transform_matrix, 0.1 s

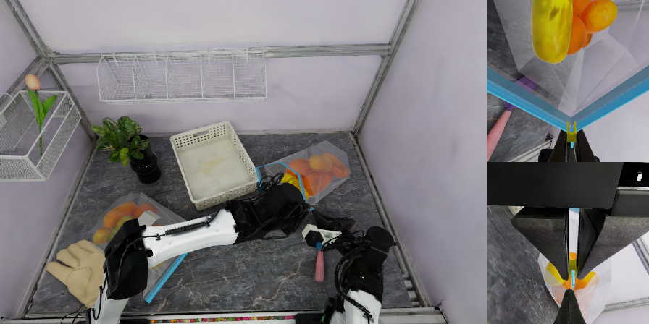R 252 -272 181, 85 50 -12, 36 -40 84, 0. L 263 -241 196, 47 -69 -55, 36 -41 84, 7. Camera -121 -60 875, 63 -1 -77, -3 -100 -1
right matrix: -0.378 0.356 0.855 0.252 0.764 -0.402 0.505 -0.272 0.523 0.844 -0.121 0.181; gripper: 0.000
left matrix: 0.805 0.364 0.468 0.263 0.590 -0.412 -0.695 -0.241 -0.060 0.835 -0.546 0.196; gripper: 0.007

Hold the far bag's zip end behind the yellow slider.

right matrix: -0.390 0.355 0.850 0.251 0.760 -0.396 0.515 -0.270 0.519 0.847 -0.116 0.184
left matrix: 0.807 0.364 0.465 0.260 0.587 -0.414 -0.695 -0.242 -0.060 0.834 -0.548 0.195; gripper: 0.000
